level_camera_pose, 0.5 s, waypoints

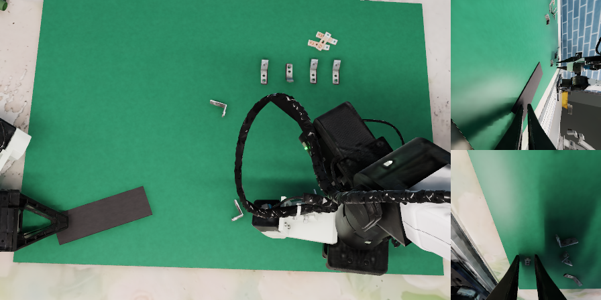R 202 832 174, 0 100 -1, 11 1 99, 23. L -141 835 191, 85 52 11, 53 -83 -17, 6. Camera 854, 7 94 32, 100 -7 0
R550708293500600499511501599023 L465709298585552511553417483006

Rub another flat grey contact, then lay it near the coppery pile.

R550708293500600499511501599000 L464710297584554510555417486007
